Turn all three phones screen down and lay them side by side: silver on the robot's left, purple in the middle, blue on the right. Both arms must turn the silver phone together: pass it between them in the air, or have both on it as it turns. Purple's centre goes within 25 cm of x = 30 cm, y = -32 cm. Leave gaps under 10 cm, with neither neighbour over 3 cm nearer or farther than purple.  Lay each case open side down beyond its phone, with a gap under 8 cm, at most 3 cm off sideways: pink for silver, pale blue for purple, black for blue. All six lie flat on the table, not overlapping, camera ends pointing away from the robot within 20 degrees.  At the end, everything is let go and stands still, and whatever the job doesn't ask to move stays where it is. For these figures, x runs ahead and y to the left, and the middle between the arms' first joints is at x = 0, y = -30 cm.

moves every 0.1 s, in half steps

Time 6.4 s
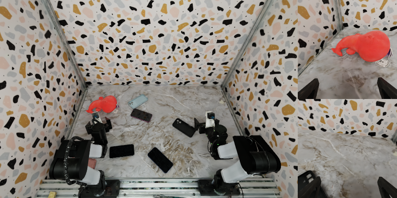C550 R584696379490522597599495512094 L421698374461529587592507539094

R493498496496496507500 L514502492495498497500
R486496492489492514500 L528504484489496491500
R477490488483486525500 L546502474482492487500
R468486487477478533500 L552500468478488482500
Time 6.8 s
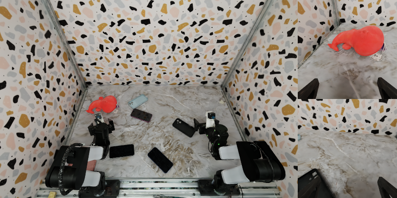C550 R582695378485525596599501515094 L427698372463535586593506537094

R463490487472476539500 L557506464472484481500
R457494486466474540500 L556516454466480479500
R449496480465472542500 L558524444463478480500
R448496478466472540500 L555526437462476482500
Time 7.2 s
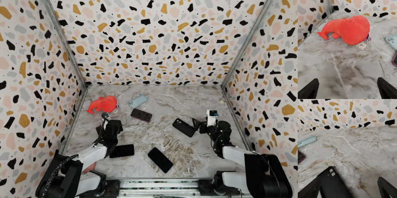C550 R577693376470533590595522523094 L440698367467550580592500538094

R459498479473478533500 L533520445471478487500
R460492481474480531500 L531516446473476491500
R458484481476480532500 L537516443473476491500
R462476486481482528500 L541510452477480491500
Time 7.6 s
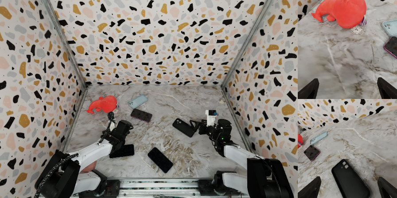C550 R572693372458539582588539527094 L451700361468563571590498543094

R460472485482480529500 L543508449479480492500
R458474481481480531500 L541510445476478493500
R459474482482480529500 L543506449478480494500
R459468482481480531500 L543504449478480494500
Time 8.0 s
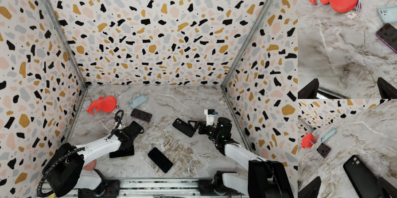C550 R567692370447541574580553528094 L461701355469572562588497547094

R455466482481478531500 L546508444476482493500
R458464481484480530500 L548510445476484493500
R454466479483478532500 L552510442475484492500
R455466477480478532500 L553510441473484491500
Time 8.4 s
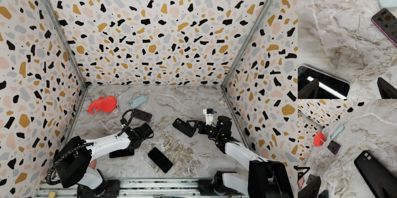C550 R563690367437540567571566527094 L472702349472580554586495551094

R456464480484478530500 L549508443474484493500
R452464478483478532500 L550508441474486493500
R449468476480476532500 L551510440471486494500
R454470479481478531500 L544508443473486495500
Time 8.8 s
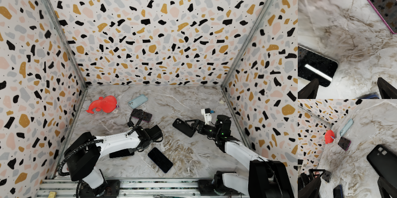C550 R557688364427537558559577525094 L485703343477587544583494555094

R454468479480476532500 L547508442473486495500
R454464479479476534500 L551508440471486494500
R457464483484478530500 L539506447474488496500
R457460483485476533500 L543508444471488494500
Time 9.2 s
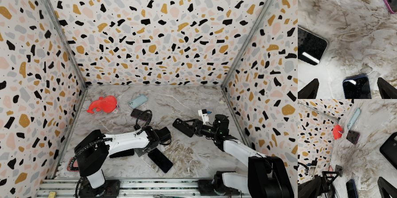C550 R552687361419532548545587517094 L496704337483592534580493559094

R455456482485474536500 L545508441468488495500
R464460485490478529500 L533506450473490498500
R464460483488476530500 L533506450472490497500
R465462484488476530500 L526506450471490498500
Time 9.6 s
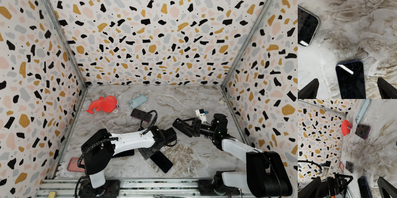C550 R548684360412524540531594512094 L504705332489597523577493563094

R468468483487478529500 L525504455472490499500
R471472482488478528500 L523506455473492498500
R475474480489478526500 L514504457474492501500
R478480479490480524500 L510504461476492502500
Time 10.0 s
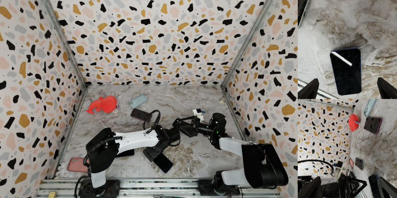C550 R544682359407515532518598506094 L511706329495599513575495566094

R480482479491482523500 L507502465478494501500
R485482482495484516500 L500502469484496504500
R486480484496484514500 L499502471484496504500
R488482486496486514500 L499502474484496504500
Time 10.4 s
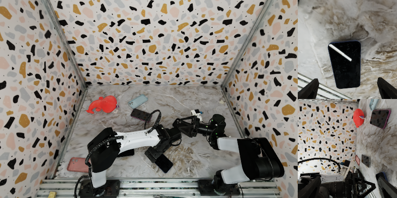C550 R543680358404509527509600502094 L513706327499600507574496567094

R486488484495486516500 L502502473484496504500
R487490483493486515500 L504502474482496503500
R489488484497486512500 L500502477484496504500
R491484488502488508500 L494502480487496506500
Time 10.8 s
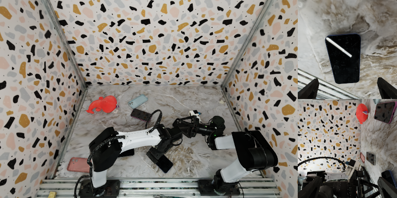C550 R542680357403503524503600497094 L516706325501600502573497568094

R493488489504490505500 L490502482490496508500
R493492489503492502500 L488500486492496509500
R495496490502494501500 L487500487492496509500
R494500491 L487500487494498510500
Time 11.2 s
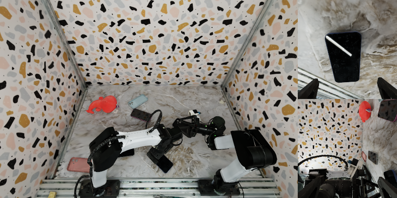C550 R541679357402501521501600498094 L516706325502600501573498569094

R497502493 L485500486494498510500
R498502496 L484502488495498509500
L486500489496498507500
L491500492
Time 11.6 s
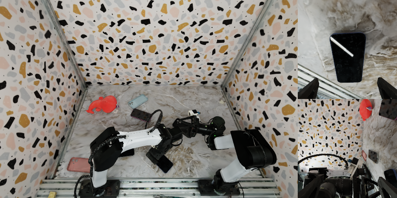C550 R541679356402501520501600499094 L515706324499600499572501570094

L496500495
hold
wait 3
L502504504
L500508507
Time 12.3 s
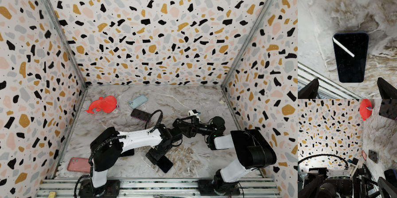C550 R541679356402501520501600499094 L514706323497600499572503570094

L499512509
L500516512
L500520512
L498524511
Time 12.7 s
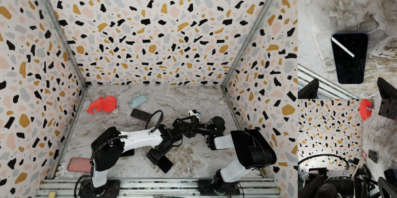C550 R541679356402501520501600498094 L515707323498600499572502570094

L497522510
L492524509
L490526508
L490526508500498500500
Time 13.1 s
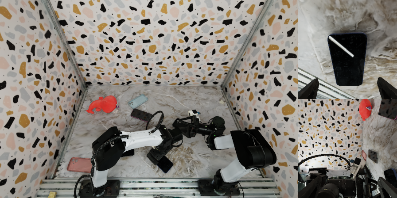C550 R541679356402501520501600498094 L515709324498600499572502570094

L489528510
L489530510
L489530510
L490532508
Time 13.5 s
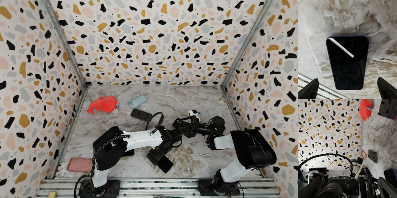C550 R541679356402501520501600498094 L515712324498600499571502570094

L491530506
L491532506
L491526506
L491526506
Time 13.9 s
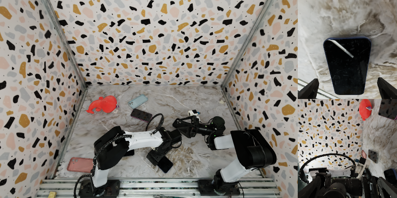C550 R541679356402501520501600498094 L515714324498600499571502570094

L491526506
L490528505
L490530505
L490530505
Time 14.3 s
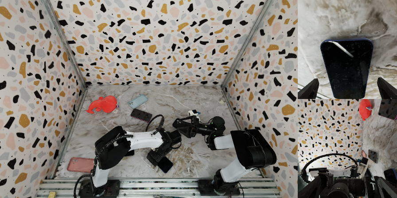C550 R541679356402501520501600498094 L515717324498600499571502570094

L490528505
L490528505
L491528506
L490528505
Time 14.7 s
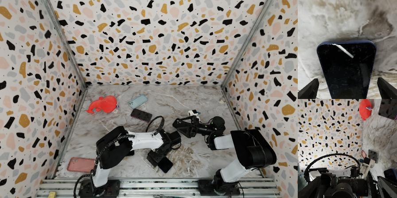C550 R541679356402501520501600498094 L515719324499600499571502570094

L489530507
L489530507
L490528505
L490528505
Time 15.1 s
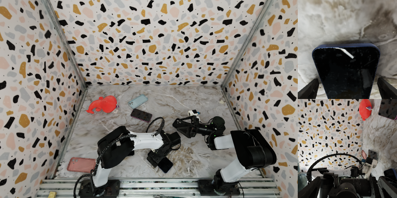C550 R541679356402501520501600498094 L515722324498600499571502570094

L500500500
L500500500
hold
hold
hold
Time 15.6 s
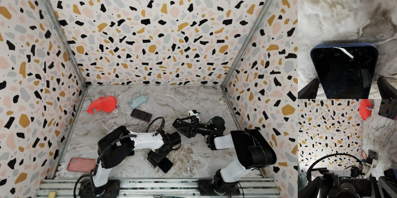C550 R541679356402501520501600498094 L516721325499600499571502570094

L496502502
L496502502500500500469
L496502502500500500469
L497502501500500500485
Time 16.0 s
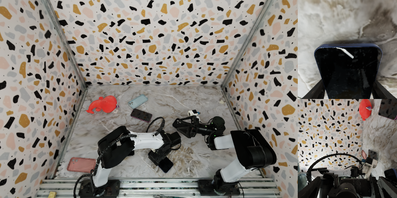C550 R541679356402501520501600498094 L516721324499600499571502570071

L499502502500500500493
L499502502501500498493
L499500502501500498493
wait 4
L502482501502500497490
L505462503504500493490
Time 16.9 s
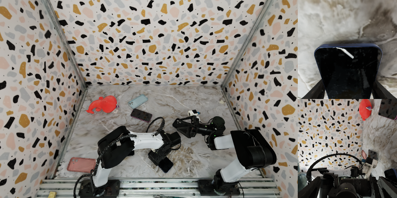C550 R541679356402501520501600498094 L516721324499600499571502570071

L509432505507500488490
L510404506509500482490
L510396506510500480490
L509404508511504478490
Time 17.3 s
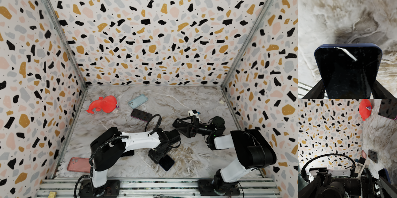C550 R541679356402501520501600498094 L516712325506600503571494570071

L507418511512508477490
L507426516515512467490
L504432516518516459490
L508434521522520452490
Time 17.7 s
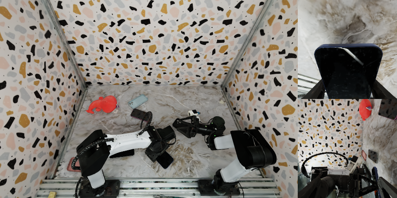C550 R541679356402501520501600498094 L513704326520598508573480565071

L521432527523524446490
L530430532525524443490
L533428534528526439490
L536426536530526439490
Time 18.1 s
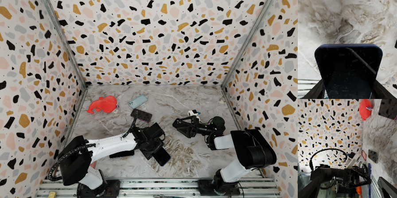C550 R541679356402501520501600498094 L511700328538592512572462558071

L538424537531528437490
L542420539532528435490
L542416539533530434490
L543412538536530433490
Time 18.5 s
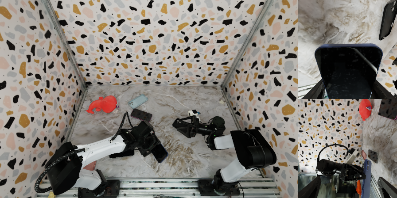C550 R541679356402501520501600498094 L510697332558580515566443548071

L543406538538530430490
L544404536539532428490
L541400537542532427490
L540396534544532428490
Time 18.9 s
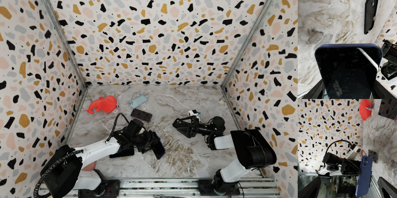C550 R541679356402501520501600498094 L510695336576563515554425539071

L540392531546534428490
R480500476500492500500 L537394527546534428490
R461500453500484500500 L534400525547534430490
R463500457500484500500 L529410518542528443490
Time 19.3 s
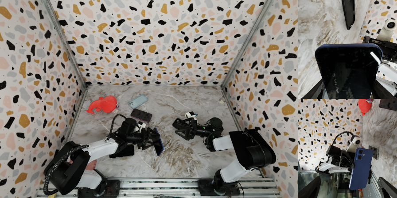C550 R537680351401502514502600496094 L511692340590541513537411528071

R461492453504482500500 L527408514541526448490
R462486455506482501500 L524406510540524450490
R457486448506480501500 L520416510538520453490
R466488456506482501500 L515424507535518458490
